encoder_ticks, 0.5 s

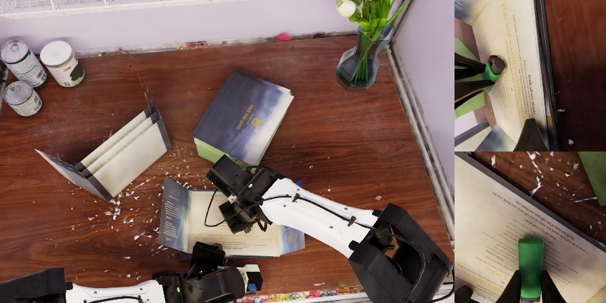R joints 49 109 72 -42 1 18, 253 -21 32, 13 12 -98, 51 -86 -4, 23. L joints -74 92 32 0 -37 41, 179 34 22, 67 -23 -70, -69 16 -71, 0. Camera 9 -6 874, 43 2 -90, 1 -100 -2
2601,3286,2863,1564,2061,2256,23,1210,3091,2407,2052,1627,2514,0

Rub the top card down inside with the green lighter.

2564,3267,2830,1512,2105,2232,0,1210,3103,2391,2011,1640,2516,0
